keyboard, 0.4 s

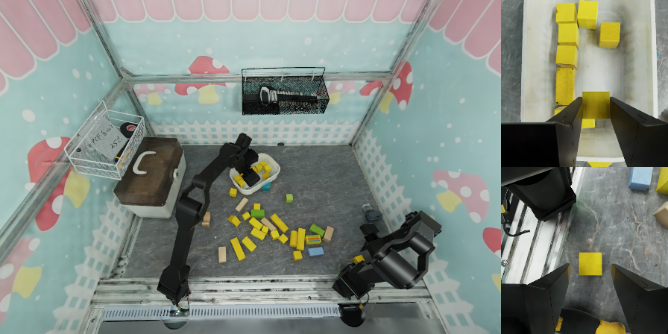R 444 815 223, -36 93 -10, -27 0 96, 42. L -11 786 591, 26 92 29, 58 9 -81, 20. Camera 887, 1 78 62, 100 -1 0

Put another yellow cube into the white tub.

R> a4 f34 s1 L> a2 f42 w9 x10
